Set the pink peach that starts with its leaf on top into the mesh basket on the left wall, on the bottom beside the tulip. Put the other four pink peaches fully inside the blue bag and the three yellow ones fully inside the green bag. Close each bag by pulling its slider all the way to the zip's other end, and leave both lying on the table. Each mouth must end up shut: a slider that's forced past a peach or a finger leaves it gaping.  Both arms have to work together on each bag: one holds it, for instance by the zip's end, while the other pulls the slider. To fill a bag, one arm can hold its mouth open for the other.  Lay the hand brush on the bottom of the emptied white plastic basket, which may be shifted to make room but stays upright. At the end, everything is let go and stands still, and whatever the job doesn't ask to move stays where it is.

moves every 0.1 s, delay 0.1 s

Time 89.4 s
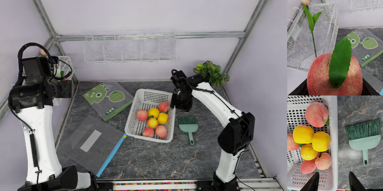C550 R543672371492599514597511477051 L410614360471564571595528514068

R501499495 L504476494509505505490
R500499497 L505476495509504504490
L503475495510503504490
L503475495510503504490
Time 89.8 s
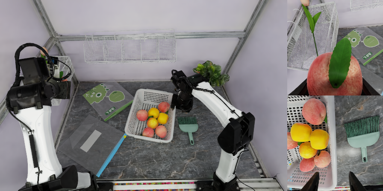C550 R544672369493599511596510476051 L410614360472565571595529511068

L503476496510502504490
L502481498508501503490
L500489502505501501490
L499497504
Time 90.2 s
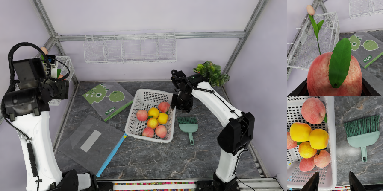C550 R544672369493599511596510476051 L411607358472557577594531512068

L499502504
L499504503
L499504503
L499504502
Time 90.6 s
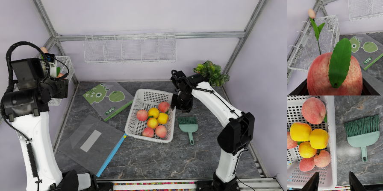C550 R544672369493599511597510476051 L411607358472557578594531511068

L499503501
hold
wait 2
R498509503 L498500506500504504490
R496519506500498500500 L495500512500508508490
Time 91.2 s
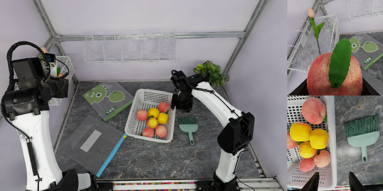C550 R544672369493599511597510476051 L411607359473557577594531511068

R494533510500497500500 L491498523501517515490
R492544512499496499500 L488499533501524520490
R493545510500496500500 L487499542501531525490
R494541509502496500500 L488498547501536528490
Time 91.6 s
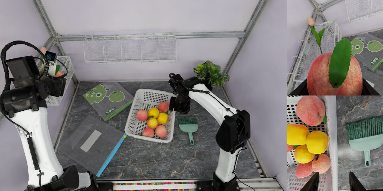C550 R542683371493599509597508477051 L405607366477553582589545496068

R497534506503497501500 L489497547502539531490
R497529507503498501500 L490492544504540532490
R498519506503498501500 L488489542507537530490
R498512505 L485490542509534527490
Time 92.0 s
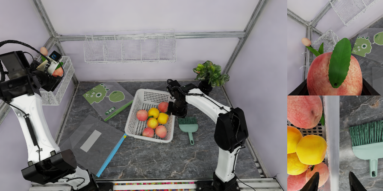C550 R542691372493599510597509478051 L398608381492549587568566468068

R499507503 L478499542510532525490
R500506501 L474506541510531523490
R501506499 L479519532504526518490
R501506498 L489526524498521513490
